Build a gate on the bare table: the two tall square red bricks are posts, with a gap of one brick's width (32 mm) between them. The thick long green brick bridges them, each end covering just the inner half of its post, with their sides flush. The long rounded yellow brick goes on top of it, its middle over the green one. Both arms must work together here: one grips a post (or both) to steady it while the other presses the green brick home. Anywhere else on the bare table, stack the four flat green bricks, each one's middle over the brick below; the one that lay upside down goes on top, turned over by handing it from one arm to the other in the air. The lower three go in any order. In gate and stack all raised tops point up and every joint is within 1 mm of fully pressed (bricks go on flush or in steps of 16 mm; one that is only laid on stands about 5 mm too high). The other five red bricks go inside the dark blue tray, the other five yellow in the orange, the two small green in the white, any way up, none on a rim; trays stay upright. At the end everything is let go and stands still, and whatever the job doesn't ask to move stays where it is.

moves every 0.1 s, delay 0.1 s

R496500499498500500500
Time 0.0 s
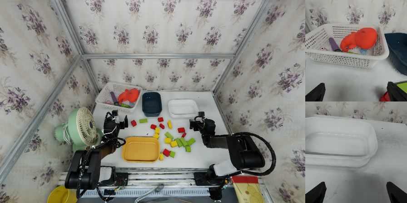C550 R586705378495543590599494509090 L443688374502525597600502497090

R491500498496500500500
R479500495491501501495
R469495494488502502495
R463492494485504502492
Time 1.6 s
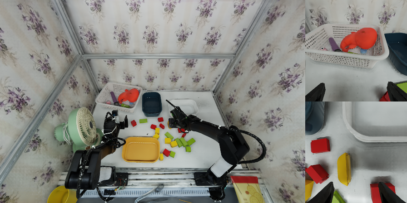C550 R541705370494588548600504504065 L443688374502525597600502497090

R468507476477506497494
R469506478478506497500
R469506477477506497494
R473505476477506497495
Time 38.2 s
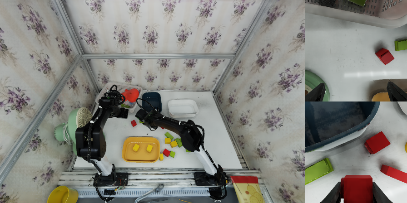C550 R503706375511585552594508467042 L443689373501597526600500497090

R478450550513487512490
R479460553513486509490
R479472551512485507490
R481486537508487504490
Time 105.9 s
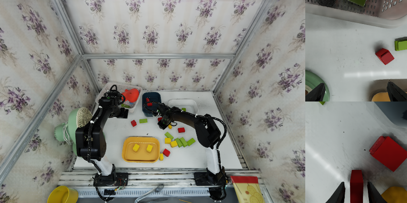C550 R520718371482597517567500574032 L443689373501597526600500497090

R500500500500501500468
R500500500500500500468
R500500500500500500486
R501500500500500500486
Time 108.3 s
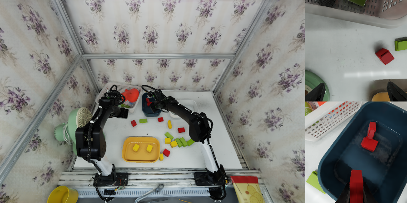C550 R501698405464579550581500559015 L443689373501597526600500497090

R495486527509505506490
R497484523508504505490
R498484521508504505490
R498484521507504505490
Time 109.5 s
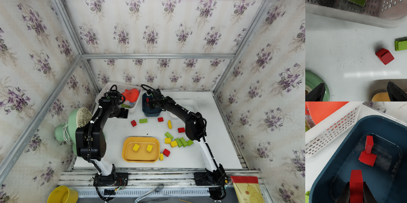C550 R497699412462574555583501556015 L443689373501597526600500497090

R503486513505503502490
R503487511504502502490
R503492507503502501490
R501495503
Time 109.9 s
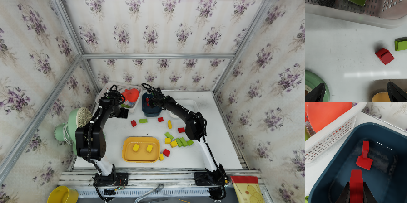C550 R498697415462572558584501554015 L443689373501597526600500497090

R498496501
R498497499
R498498499
hold
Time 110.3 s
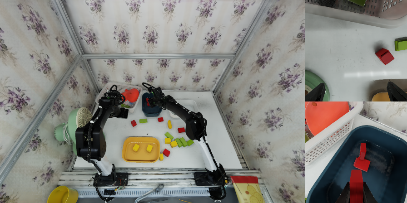C550 R499696415462571560585500553015 L443689373501597526600500497090

hold
R500511499497499498490
R500523499494499496490
R500532498493499496490
R501539495493499495490
R502538493493499496490
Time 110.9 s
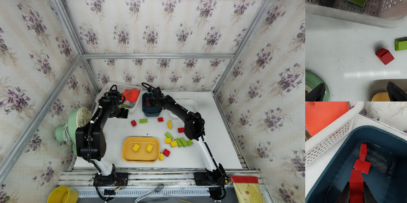C550 R498700417463572558585500553015 L443689373501597526600500497090

R502532493494499496490
R501529494495499497490
R501527495496499498490
R502525496496499498490
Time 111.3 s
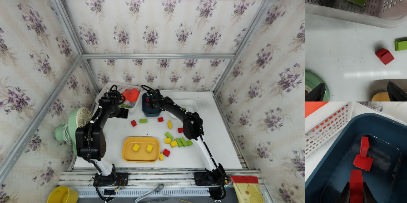C550 R498705416465575556585500553015 L443689373501597526600500497090

R501524496497499498490
R500524496497499499490
R500524495497499499490
R501522496497499499490
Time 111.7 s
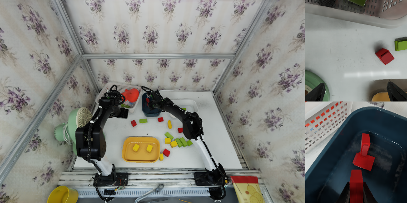C550 R498708416465575556585500553015 L443689373501597526600500497090

R500519495497499499490
R500516496497499499490
R500515495497499499490
R501515495497499498490
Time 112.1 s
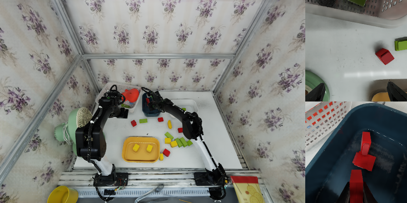C550 R498709416465575556585500553015 L443689373501597526600500497090

R501515495497499499490
R501514495497499499490
R501511496
R500504498
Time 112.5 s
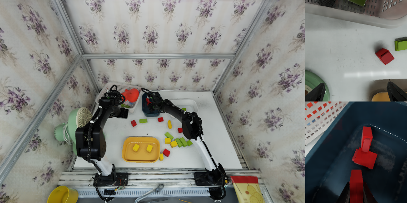C550 R499713415466577555585500553015 L443689373501597526600500497090

hold
R499497500
R499497500
R499498500
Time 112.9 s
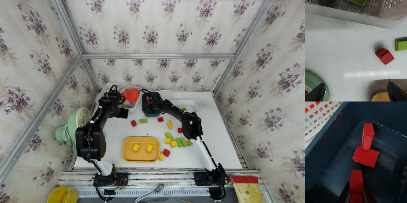C550 R498714415466577554584500554015 L443689373501597526600500497090

R500498500
R500497500
R500498500
R500498500
R500498500
R500498500
R500498500500500500514
R500497501500500500512
R500497501500500500511
R500497501
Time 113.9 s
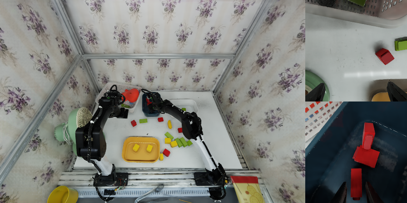C550 R498714415465577554584500554026 L443689373501597526600500497090

R499497500
R500497500
R500494501
R500492501
R500483500
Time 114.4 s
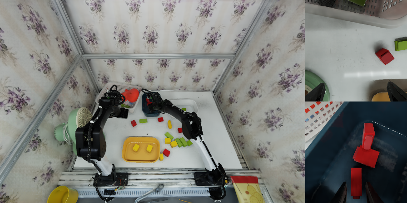C550 R498712415465577554584500554026 L443689373501597526600500497090

R501477498500499499500
R507470489499494494500
R513463480498489491500
R521464469498484487500
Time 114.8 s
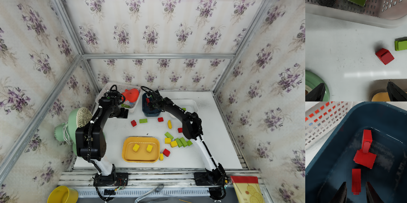C550 R499708413466579551582498557026 L443689373501597526600500497090

R525459463498480486500
R521465471500483489500
R522475469499482489500
R525487465497481487500
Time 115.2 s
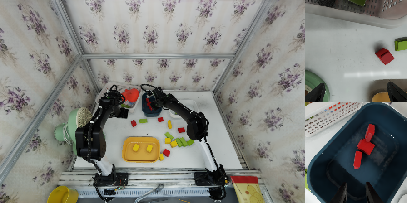C550 R504696406466582546572491569026 L443689373501597526600500497090

R523496466496483488500
R524491465496482489506
R525487463497480490506
R523487466498482492500
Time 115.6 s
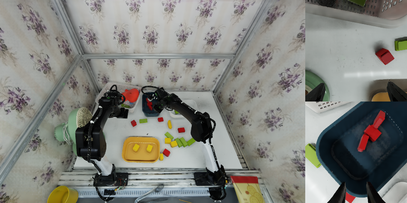C550 R510697396470588536558487581032 L443689373501597526600500497090

R524488463498481492505
R524491461497480492505
R523494462496481492500
R524496460496481493507
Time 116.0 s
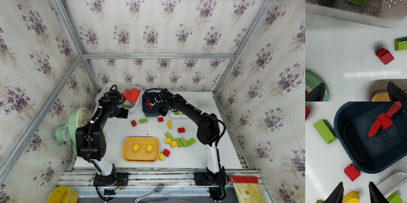C550 R517694385471591528542485590036 L443689373501597526600500497090

R526498458496480493507
R526499458496480494500
R525499457496480494500
R525502456496479495500
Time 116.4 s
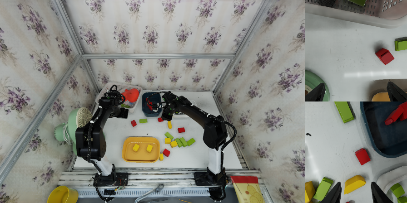C550 R524694375472594520525486596043 L443689373501597526600500497090

R525504455495480495500
R525507455495480496506
R524509455495480497506
R525511453494479497500
